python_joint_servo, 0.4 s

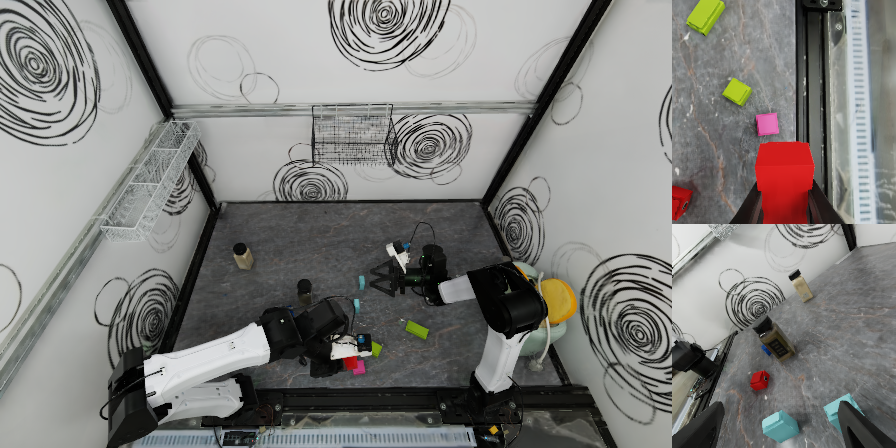R joints 15 110 41 48 -69 15, 327 -55 107, 8 99 -14, 81 -15 -56, 84. L joints -63 63 48 -48 16 21, 77 50 136, -5 -50 -86, -100 -1 7, 31. Camera -125 65 894, 65 0 -76, -1 -100 0
right.servo_j([0.257, 1.921, 0.720, 0.830, -1.198, 0.262])
right.gripper.move(0.084)
left.servo_j([-1.106, 1.108, 0.846, -0.845, 0.278, 0.360])
left.gripper.move(0.031)

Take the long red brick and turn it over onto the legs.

right.servo_j([0.213, 1.764, 0.601, 0.959, -1.186, 0.745])
left.servo_j([-0.824, 1.078, 0.751, -0.469, 0.604, 0.332])
left.gripper.move(0.000)
